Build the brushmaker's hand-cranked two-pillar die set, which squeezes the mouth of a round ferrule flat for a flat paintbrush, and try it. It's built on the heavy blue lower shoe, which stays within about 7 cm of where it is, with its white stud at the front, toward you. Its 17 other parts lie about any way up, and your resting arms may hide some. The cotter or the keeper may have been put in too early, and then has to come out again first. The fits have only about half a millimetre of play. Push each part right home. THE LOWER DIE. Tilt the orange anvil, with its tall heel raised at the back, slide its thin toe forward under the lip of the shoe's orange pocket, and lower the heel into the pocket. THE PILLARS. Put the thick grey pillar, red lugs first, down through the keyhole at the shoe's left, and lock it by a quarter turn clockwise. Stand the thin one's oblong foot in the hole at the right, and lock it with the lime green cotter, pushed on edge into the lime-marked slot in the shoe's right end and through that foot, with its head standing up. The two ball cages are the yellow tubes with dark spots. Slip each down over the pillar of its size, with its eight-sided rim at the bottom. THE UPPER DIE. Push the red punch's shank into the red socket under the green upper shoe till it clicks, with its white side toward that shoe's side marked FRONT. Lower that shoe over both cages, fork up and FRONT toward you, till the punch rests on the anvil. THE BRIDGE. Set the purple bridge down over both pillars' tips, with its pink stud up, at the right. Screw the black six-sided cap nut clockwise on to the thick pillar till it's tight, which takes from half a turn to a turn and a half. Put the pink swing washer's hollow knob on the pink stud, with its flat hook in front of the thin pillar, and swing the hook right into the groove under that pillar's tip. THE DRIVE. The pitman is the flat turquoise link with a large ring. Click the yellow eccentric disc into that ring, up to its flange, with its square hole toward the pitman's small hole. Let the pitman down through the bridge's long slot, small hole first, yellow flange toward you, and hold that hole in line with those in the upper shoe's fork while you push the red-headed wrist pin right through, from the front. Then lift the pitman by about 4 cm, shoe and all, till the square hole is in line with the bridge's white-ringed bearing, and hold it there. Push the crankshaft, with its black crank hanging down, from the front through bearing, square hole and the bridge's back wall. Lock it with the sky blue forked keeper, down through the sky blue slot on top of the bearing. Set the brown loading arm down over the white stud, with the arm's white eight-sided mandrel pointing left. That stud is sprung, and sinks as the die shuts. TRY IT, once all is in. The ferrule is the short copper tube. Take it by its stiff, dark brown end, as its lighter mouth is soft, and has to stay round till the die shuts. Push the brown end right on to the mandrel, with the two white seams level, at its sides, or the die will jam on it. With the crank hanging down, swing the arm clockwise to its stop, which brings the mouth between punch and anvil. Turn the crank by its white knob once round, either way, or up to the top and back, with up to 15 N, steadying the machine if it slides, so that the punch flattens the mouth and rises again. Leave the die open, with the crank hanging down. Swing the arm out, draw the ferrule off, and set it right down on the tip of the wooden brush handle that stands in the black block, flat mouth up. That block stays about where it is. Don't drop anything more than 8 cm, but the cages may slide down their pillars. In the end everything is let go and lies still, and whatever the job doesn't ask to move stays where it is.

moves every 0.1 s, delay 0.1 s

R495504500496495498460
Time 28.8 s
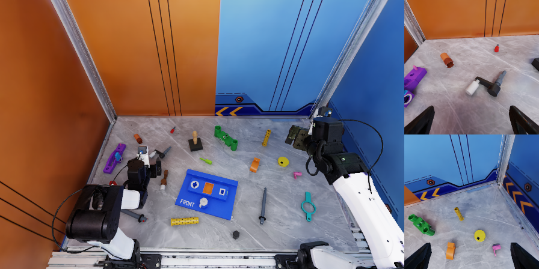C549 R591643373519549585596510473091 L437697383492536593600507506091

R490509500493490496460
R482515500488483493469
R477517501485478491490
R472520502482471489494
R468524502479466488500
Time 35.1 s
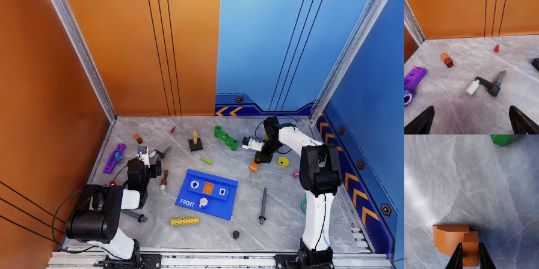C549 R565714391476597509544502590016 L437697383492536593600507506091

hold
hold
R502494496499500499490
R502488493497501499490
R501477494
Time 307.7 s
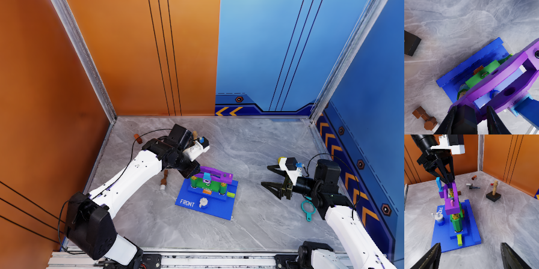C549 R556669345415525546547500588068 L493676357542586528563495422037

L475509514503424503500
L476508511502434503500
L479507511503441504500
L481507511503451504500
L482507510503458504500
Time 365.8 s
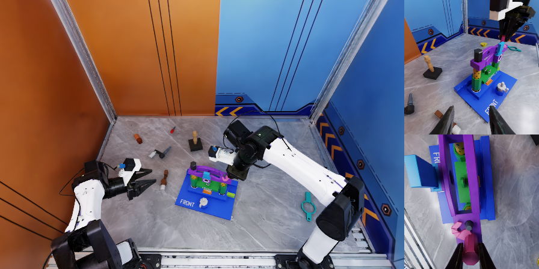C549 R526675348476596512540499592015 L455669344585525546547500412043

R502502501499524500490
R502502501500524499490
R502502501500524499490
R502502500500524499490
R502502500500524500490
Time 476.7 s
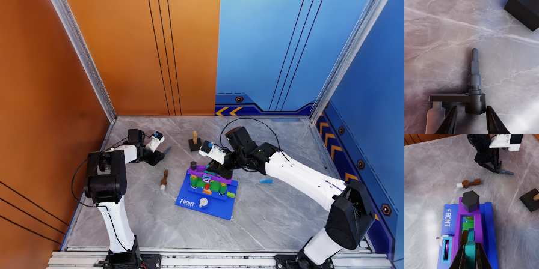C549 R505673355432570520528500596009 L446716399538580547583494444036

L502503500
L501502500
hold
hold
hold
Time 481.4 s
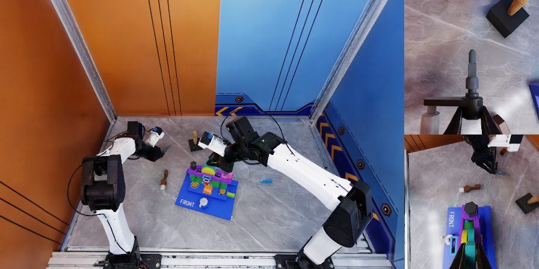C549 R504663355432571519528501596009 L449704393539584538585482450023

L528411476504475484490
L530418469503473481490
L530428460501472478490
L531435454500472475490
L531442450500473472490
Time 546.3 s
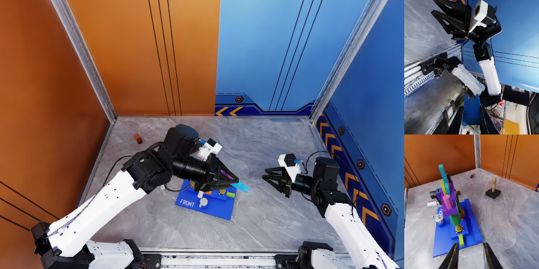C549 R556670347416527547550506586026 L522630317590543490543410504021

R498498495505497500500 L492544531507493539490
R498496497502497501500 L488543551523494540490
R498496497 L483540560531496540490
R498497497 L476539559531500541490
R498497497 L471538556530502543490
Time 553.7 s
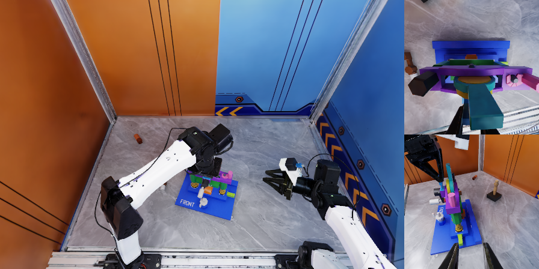C549 R556670345414525545547501588026 L504669348507597524596499473021

L499507499500500500490
L498507498499500502490
L498507498498500502490
L497510497497499503490
L497512497496499504490
L496515496496500504490
L495517495495500505490
L495517496495499505490
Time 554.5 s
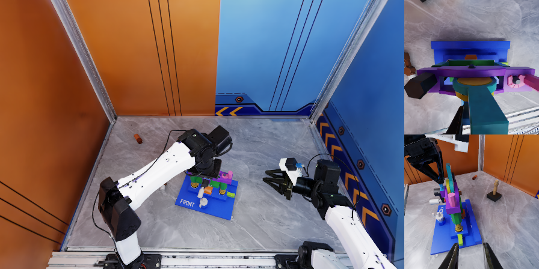C549 R556670345414525545547501588026 L504670348508597524596498473021

L496517496495499505490
L496517496495499505490
L496517496495500505490
L496517496495500505490
L496517496495499505490
L496517496494499505490
L496517496494499505490
L498509499498500503524
L501500502501500500524
L500501500500500501520
L498501499
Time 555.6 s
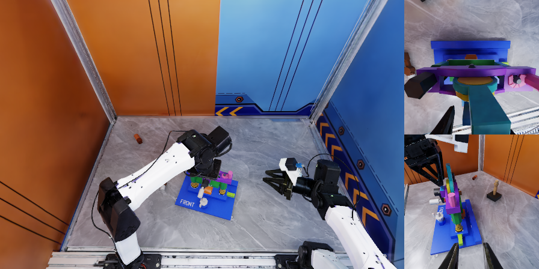C549 R556670345414525545547501588026 L504670348508597524596498473043

L496495496499499502500
L493489493498499503500
L493479492499499503500
L493471491
L493467496502499501500
L492467502505499501500
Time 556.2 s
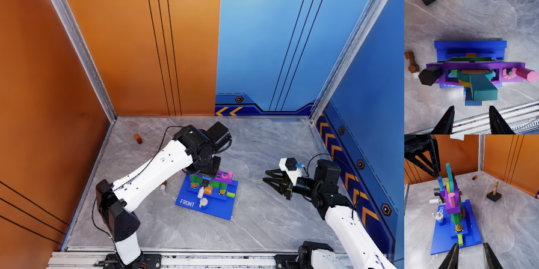C549 R556670345414525545547501588026 L503662346510596526596498472043

L476475508507498504500
L460482512509497508500
L440493511508496512500
L426498509509495515500
L425505505509495514500
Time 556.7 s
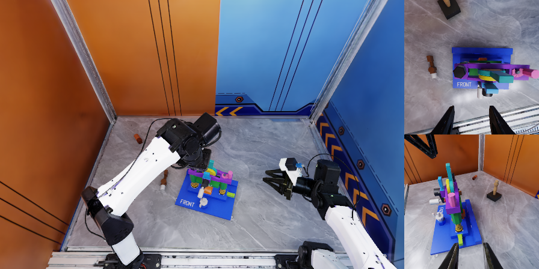C549 R556670345414525545547501588026 L495654349507594534597502475043

L430509505510496512500
L442511508512497506500
L452511512515497501500
L467506520521498494500
L479501527527500488500
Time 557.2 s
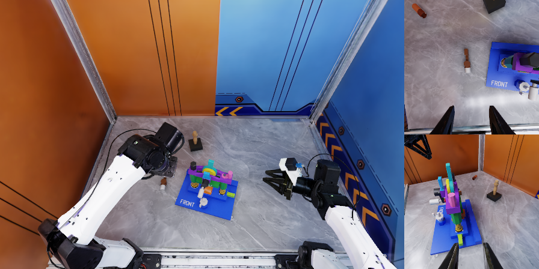C549 R556670345414525545547501588026 L464659347493590544598514486043

L491505534529501486500
L499509539529502485500
L506524539525503488500
L507534538521503490500
L507543529517503493500
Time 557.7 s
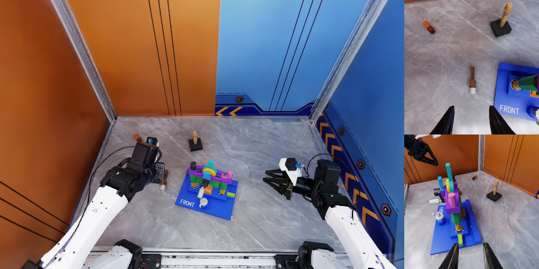C549 R556670345414525545547501588026 L456670353502576565600505492043

L506546523515502494500
L504542515512502495500
L502538511510501496500
L501528508509501496500
L501525504507501497500
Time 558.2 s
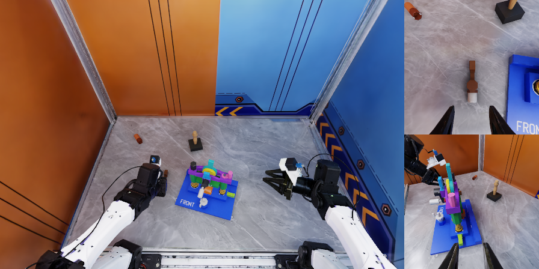C549 R556670345414525545547501588026 L455695354504572569600502492043

L501520502505501498500
L501517500502501499500
L501508503
L502502505
L502500505
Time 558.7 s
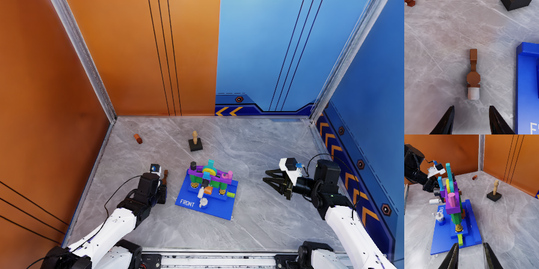C549 R556670345414525545547501588026 L454704352505571570600502492043

L502500505
L502501504
L502501503
L501501503
hold
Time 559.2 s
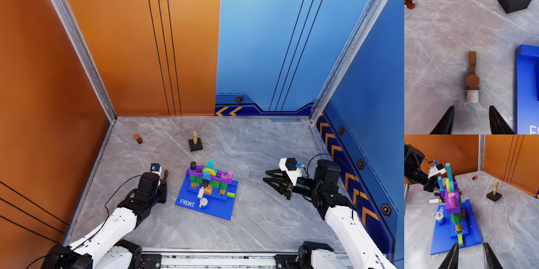C549 R556670345414525545547501588026 L454704353505571570600502491043

hold
hold
hold
hold
L502501506502500499507
L504502513503501498507
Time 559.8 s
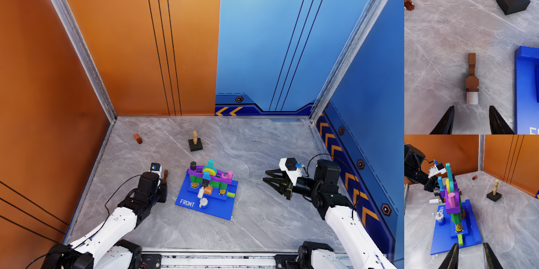C549 R556670345414525545547501588026 L454704354506570571600501491045

L504509521503501498500
L504513527503500499500
L504514526503500499500
L504511524504500499500
L504504523505500499500
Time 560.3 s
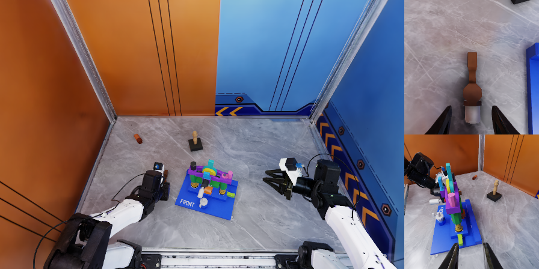C549 R556670345414525545547501588026 L455713359506573568600501491050

L503502522505500499500
L503502519503500499500
L502502518
L503497515503500499500
L502495511
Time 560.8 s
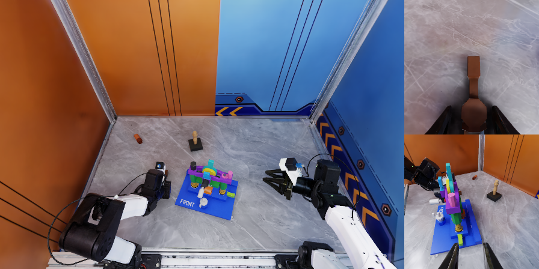C549 R556670345414525545547501588026 L455718363505573568600501491050

L502495508
L502495507
L502495507
L501495506
L501495505
L501497503
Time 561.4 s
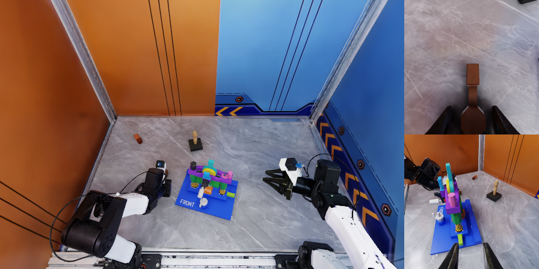C549 R556670345414525545547501588026 L455717365506572570600501491050

hold
hold
L499502499
L499502498
L499502498
L500501499
L500502498
L500501499
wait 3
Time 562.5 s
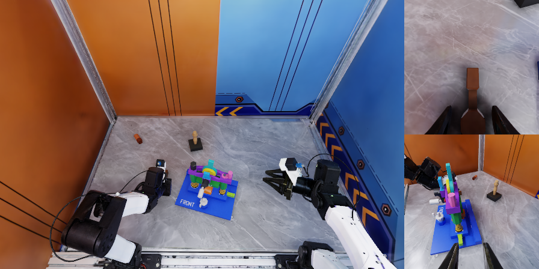C549 R556670345414525545547501588026 L455716366506571570600501491050

L500500500500500500460
L500500500500500500460
L500500500500500500468
L500500500500500500477
L500500500500500500477
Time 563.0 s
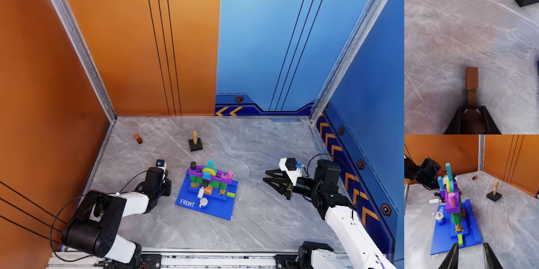C549 R556670345414525545547501588026 L455717365506571570600501491023

L500500500500500500477
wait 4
R498498502502500496506 L499497496498500501490
R496497504503500492506 L498494493496500501490
R490486507506498486500 L499485492495500502490
R485479508509495481500 L500476493496500502490
R478469506513492476500 L504464501497501501490
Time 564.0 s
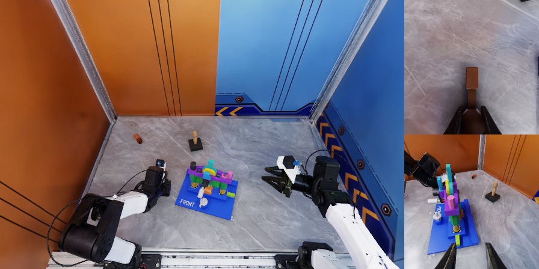C549 R554666346415529545545493589031 L455715364505574567600502491023

R475466502516490472500 L506458505497502501490
R473464495518488471500 L513448505498506501490
R475464491519487471500 L518440502498510502490
R479470487517488473500 L527431498501517502490
R483474485515489476500 L532426495503522501490
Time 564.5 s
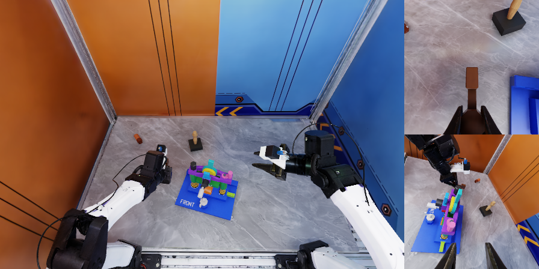C549 R541643346418541540522457588031 L459694369508573568599502486023

R488482485512491480500 L541428489506530501490
R491486487511492483500 L547429486509536502490
R494492490508494487500 L554436483514541502490
R495495493506495490500 L558439482518544502490
R497500496502498494500 L559446480521545502490
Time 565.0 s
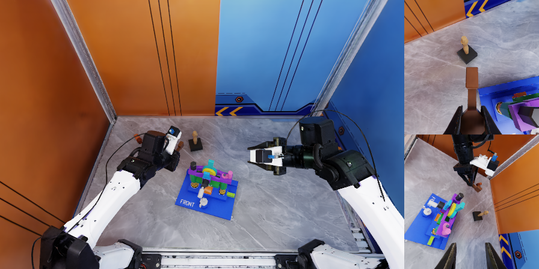C549 R534631340421549538501439579031 L476665369534564569587507451023

R498502499501499496500 L559449479524545502490
R499504501 L556453478526543501490
R498503501 L553455479527541499490
R498502501 L549457479528538498490
R498502501 L547457479529536497490
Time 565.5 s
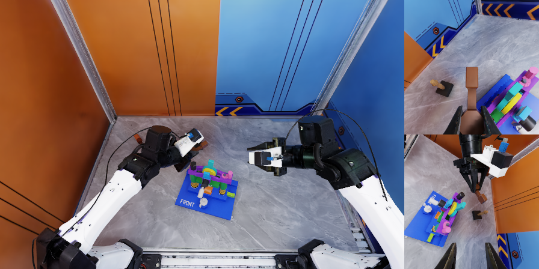C549 R534631340423550538498438578031 L495652361565551556552525418023

R498502501 L544460477530535496490
R498502501 L541462475530534495490
R498502501 L535466476528530495490
L531470476526527495490
L525477479522522495490
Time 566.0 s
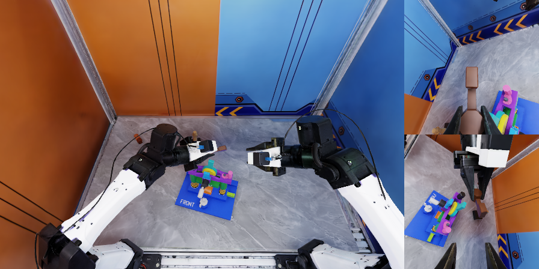C549 R534632340423551538497438578031 L509643353585536539519549415023

L520484482519518495490
L514494486513513496490
L509505489507509497490
L506506492504506498490
L504502494503504498490
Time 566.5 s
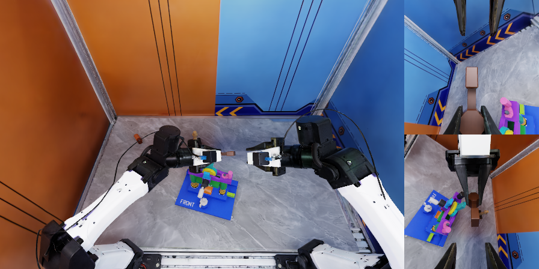C549 R534632340423551538497438578031 L514641349591529530507561421023

L504496495503504497490
L504496495503503497490
L504497495502503498490
L503498495502503498490
L502497496502502498490
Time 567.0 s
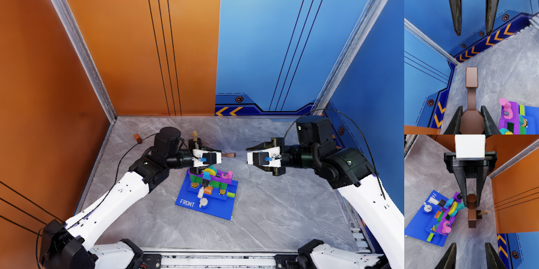C549 R534632340423551538497438578031 L514642348592528529506562422023

L501498497
L501497498
L500496499
L499496499
L499497499
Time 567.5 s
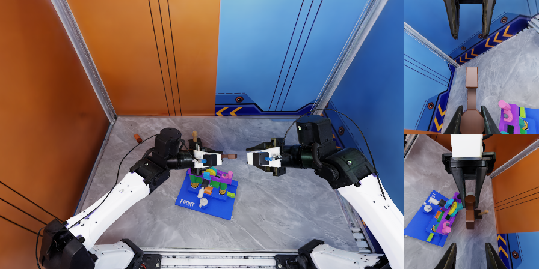C549 R534632340423551538497438578031 L515642347593526527505563422023

L499498499
L499498500
hold
hold
hold
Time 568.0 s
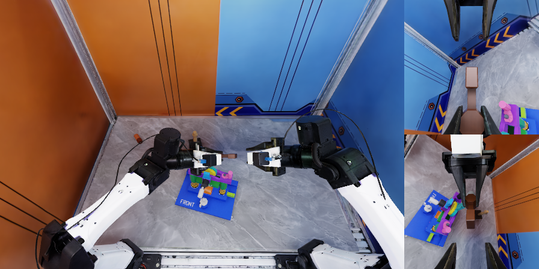C549 R534632340423551538497438578031 L515641347593526527505563423023

R496500504501500501509
R492501508503500502509
R485506511503501502505
R481512514502501502500
R481515514
R483514515
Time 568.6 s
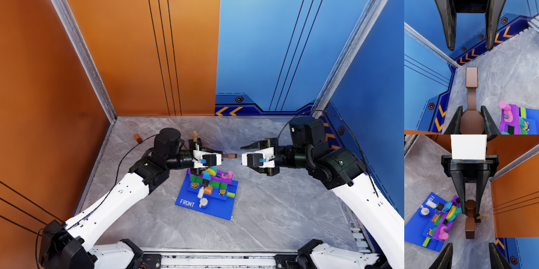C549 R529633341422550537495436576040 L515641347593526527505563423023

R485511513500503501500
R486509511
R489510509499502501500
R491512508
R494509506
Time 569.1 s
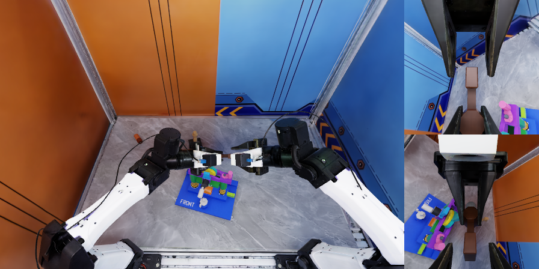C549 R523637344422550537495435576040 L515641347593526527505563423023

R496506505
R499503504
R500503504
R500504503
R500504503
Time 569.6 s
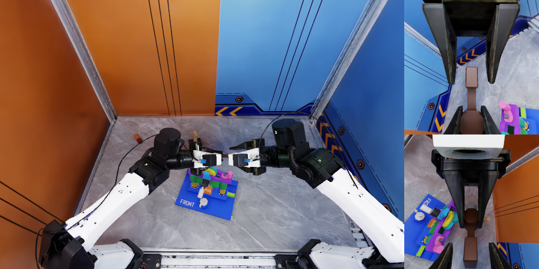C549 R522638345422550537495435576040 L515641347593526527505563423023

R500504503
R500502502
hold
hold
hold
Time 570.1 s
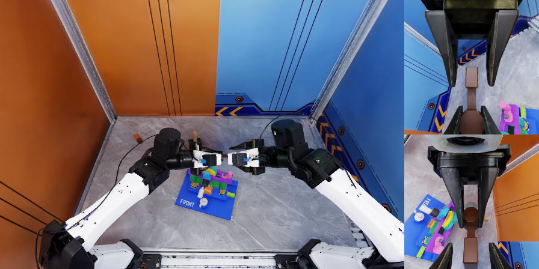C549 R522639345422550538497436577040 L515641347593526527505563423023

hold
R501501500499500499460
R501500500499500499460
R501500500499500499482
R501500500500500500488
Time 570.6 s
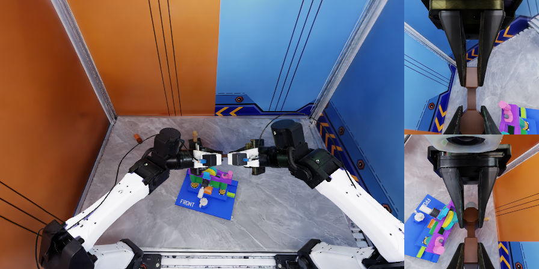C549 R522639345422550538497436577013 L515641347593526528505563423023

R500500500500500500488
R500500500500500500488
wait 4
L500500500500500500523
L500500500500500500523
L500501499500500501520
L500502498
R500498500 L494501495499501501500
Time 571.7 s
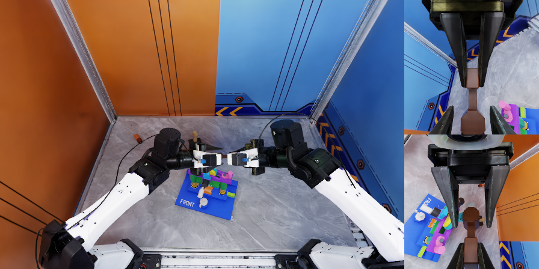C549 R522640345422551537496437578013 L515642347593526528505563423045

R500497500 L487500492498502501500
R500498500 L478498489
R500498499 L472496487
R500498499 L475496488499502501500
R500498500 L481499490499502501500
R500498500 L490504492498502501500
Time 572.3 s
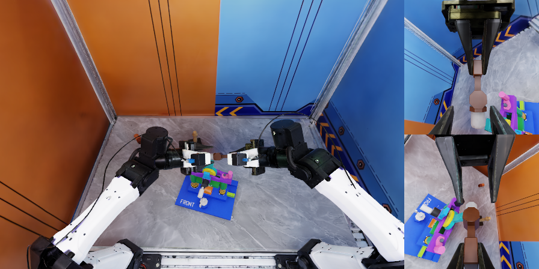C549 R522640345422551537496437578013 L507637346592524529507565424045

R500498500 L495507494497502501500
R500498499 L498507495497502501500
R500498500 L499508495497502502500
R500498500 L499507496498502502500
R500498500 L498507496498502501500
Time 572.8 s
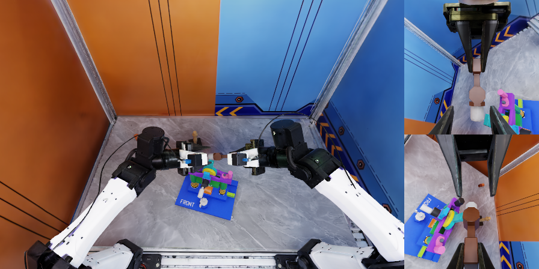C549 R522640345422551537496437578013 L505637345592525529507565424045

R500498499 L499505497
R500498499 L499504498
R500498499 L500504498
L500504498
L500503499
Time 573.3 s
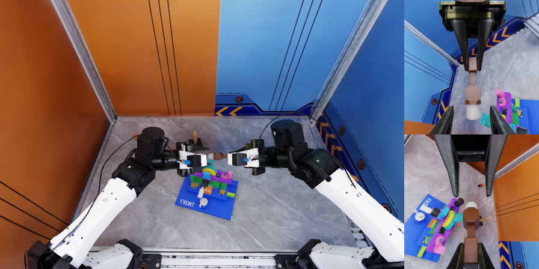C549 R522640345422550538496437577014 L505638344593526527505564423045

hold
hold
hold
R500498501496500497490 L494501498499501500500
R500496501492500495490 L488503496498502501500
R496489505489501493490 L475511497495502502500
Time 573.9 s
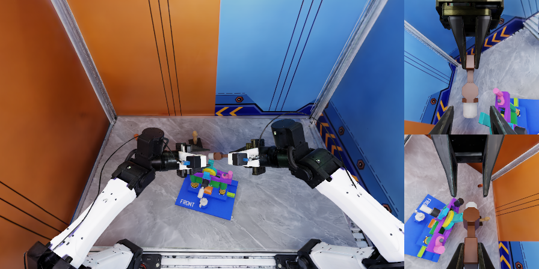C549 R522639345422550538497437577013 L505639344593526527505563423045

R493489506486501492490 L467519498492501503500
R487489509483504493490 L456531500485499503500
R483489510482506495490 L451539499479497502500
R469494504481509501490 L445543496472493498500
R457499498481511506490 L443544492468491493500
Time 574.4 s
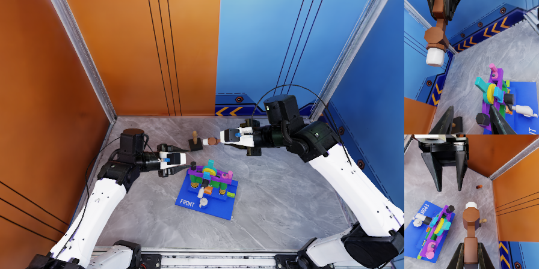C549 R516625351424555535499445583014 L486646347589532531510553416045

R455511486483511511490 L445540489468489488500
R456514482486511515490 L449534488469487483500
R467520479489510517490 L459526487475487481500
R476516476492510519490 L466520488480488481500
R482511476494509521490 L476518490486490483500
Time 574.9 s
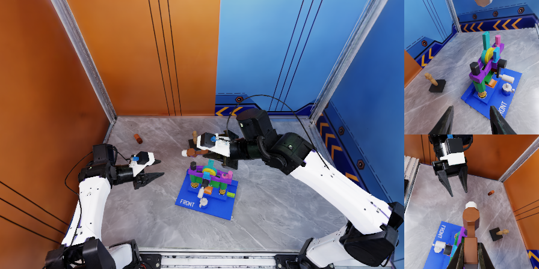C549 R501632343421554530509462592014 L463660348585534540534521408045

R484509477495508523490 L481518492489491485500
R484514480495506524490 L490517493492495489500
R485521482494505524490 L495514496495498492500
R486527484494504523490 L500507497497500494500
R487528485494503524490 L502503497497500495500
